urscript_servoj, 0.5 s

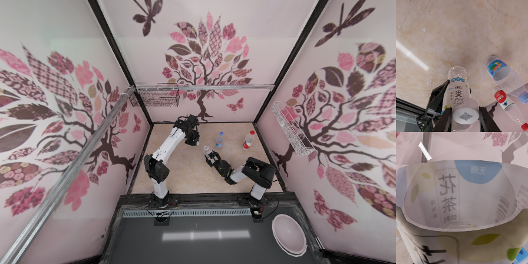R joints 53 102 23 72 23 -14, 297 -21 121, 86 49 -11, 50 -82 29, 60. L joints -30 105 112 -79 12 -94, 326 76 235, 17 -32 -93, 86 -41 29, 29. Camera -126 63 894, 64 0 -77, -1 -100 -1
servoj([0.9235, 1.7771, 0.4046, 1.2557, 0.3932, -0.2503]) # right
rq_move(91) # right
servoj([-0.5271, 1.8391, 1.9552, -1.3819, 0.2132, -1.6400]) # left
rq_move(177) # left

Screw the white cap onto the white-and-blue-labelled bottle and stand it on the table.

servoj([0.8041, 1.9499, 0.5005, 1.4009, 0.2985, -0.4222]) # right
rq_move(121) # right
servoj([-0.5155, 1.7847, 1.9528, -1.3546, 0.2451, -1.6458]) # left
rq_move(207) # left
